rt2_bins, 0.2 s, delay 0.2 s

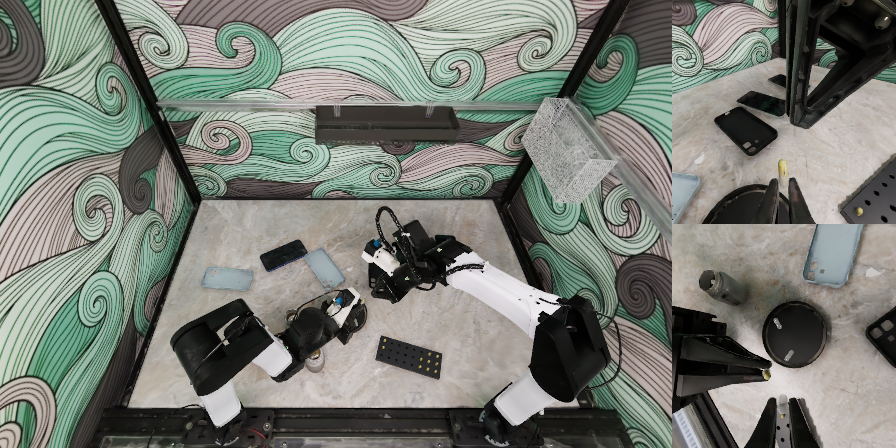R 275 -42 155, 8 55 -83, 71 -61 -34, 10. L 257 2 114, 63 -74 -21, -76 -65 -1, 9. Camera -135 62 908, 64 0 -77, 0 -100 0

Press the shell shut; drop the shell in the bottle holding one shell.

0 127 130 125 129 129 127 235 128 128 128 128 128 128 235
